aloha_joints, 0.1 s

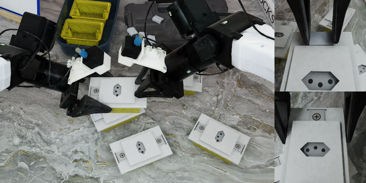R joints 35 93 74 -44 -35 -44, 264 -10 173, -2 69 -72, 100 -4 -6, 26. L joints -20 87 55 -27 55 56, 265 63 152, -1 -87 -50, -100 2 -2, 77. Camera -110 3 746, 54 -1 -84, -1 -100 1
[-0.342, 1.527, 0.960, -0.480, 0.956, 0.976, 0.86, 0.603, 1.623, 1.297, -0.760, -0.615, -0.764, 0.29]

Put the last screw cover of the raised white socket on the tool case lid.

[-0.338, 1.532, 0.954, -0.490, 0.928, 0.979, 0.41, 0.601, 1.608, 1.325, -0.759, -0.645, -0.759, 0.00]
